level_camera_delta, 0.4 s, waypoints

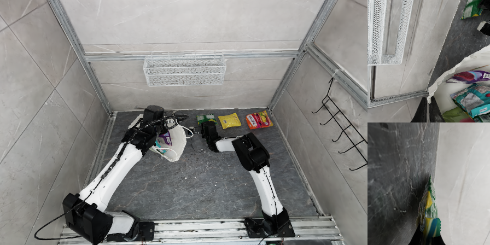R 125 852 694, -12 37 92, -8 -93 36, 8. L -113 574 510, 4 49 87, 33 82 -48, 3. Camera 903, -1 77 64, 100 1 0

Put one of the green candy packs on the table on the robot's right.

R499504501504500502493 L500500500500500500497
